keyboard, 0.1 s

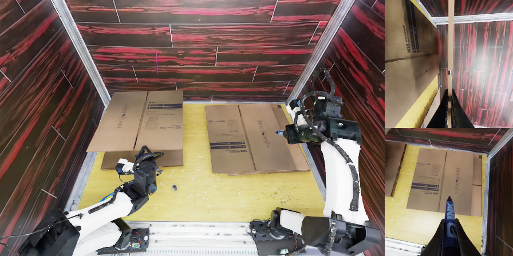R 357 582 418, -9 82 56, 99 0 15, 18. L -203 685 416, -25 14 96, -1 -99 14, 5. Camera 874, 0 79 61, 100 1 0

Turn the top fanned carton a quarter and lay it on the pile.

R> x18 L> f1 x5
